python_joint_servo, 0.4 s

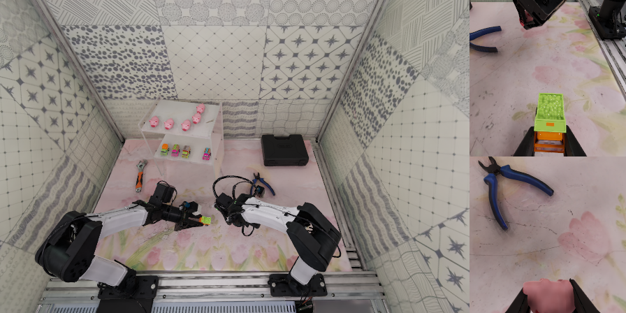R joints 51 94 58 -55 39 82, 246 -169 87, 45 -42 -79, -55 -83 13, 39. L joints -25 86 35 -8 51 53, 213 62 89, -4 -85 -52, -100 4 1, 29. Camera -119 -69 903, 63 -1 -77, -1 -100 1
right.servo_j([0.885, 1.639, 1.007, -0.968, 0.672, 1.427])
right.gripper.move(0.039)
left.servo_j([-0.431, 1.508, 0.619, -0.139, 0.890, 0.917])
left.gripper.move(0.029)

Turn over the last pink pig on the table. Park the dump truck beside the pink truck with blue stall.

right.servo_j([0.711, 1.870, 1.346, -1.228, 0.091, 0.913])
right.gripper.move(0.033)
left.servo_j([-0.475, 1.295, 0.700, -0.015, 0.320, 0.429])
left.gripper.move(0.018)
